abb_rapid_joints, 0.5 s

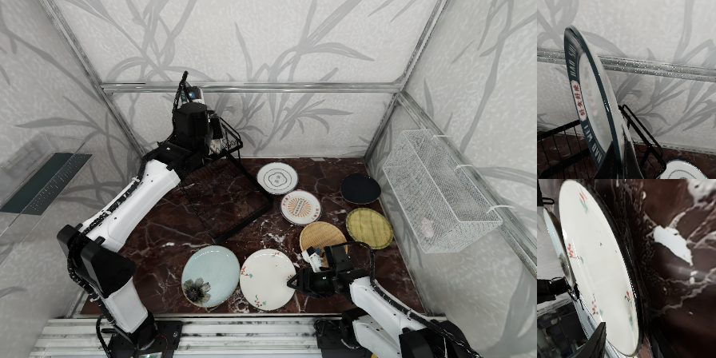R joints 12 62 12 -20 -48 28, 131 -146 26, 6 78 -63, -9 -62 -78, 38. L joints -27 107 112 -17 -31 -11, 528 130 406, 98 9 -18, 10 -99 7, 5. Camera -49 -60 795, 64 0 -77, 0 -100 0
T_ROB_R: MoveAbsJ [12.3,62.0,11.6,-19.7,-48.2,28.5], vmax, fine, tool0;
T_ROB_R: g_MoveTo 37.5;
T_ROB_L: MoveAbsJ [-26.8,106.8,111.7,-16.9,-31.4,-10.6], vmax, fine, tool0;
T_ROB_L: g_MoveTo 5.4;

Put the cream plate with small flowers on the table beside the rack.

T_ROB_R: MoveAbsJ [15.8,62.2,10.4,-10.5,-45.2,37.5], vmax, fine, tool0;
T_ROB_R: g_MoveTo 0.0;
T_ROB_L: MoveAbsJ [-26.8,106.8,111.7,-17.2,-31.4,-10.6], vmax, fine, tool0;
T_ROB_L: g_MoveTo 0.0;
